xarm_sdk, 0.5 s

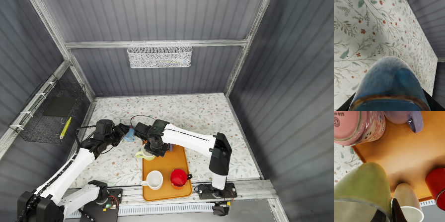R 164 13 162, 5 9 -100, -43 -90 -10, 6. L 297 201 165, 67 -28 -68, 39 -65 65, 74. Camera -142 -37 874, 64 -2 -77, -4 -100 -1
right.set_servo_cartesian([163.8, 13.5, 162.3, -174.3, -0.5, -25.5])
right.set_gripper_position(59)
left.set_servo_cartesian([297.3, 200.8, 164.8, 136.2, -19.1, 48.3])
left.set_gripper_position(692)

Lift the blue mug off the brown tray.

right.set_servo_cartesian([145.6, 8.4, 118.5, -180.1, 0.0, -27.0])
right.set_gripper_position(0)
left.set_servo_cartesian([312.0, 181.5, 199.3, 125.2, -22.2, 47.5])
left.set_gripper_position(308)
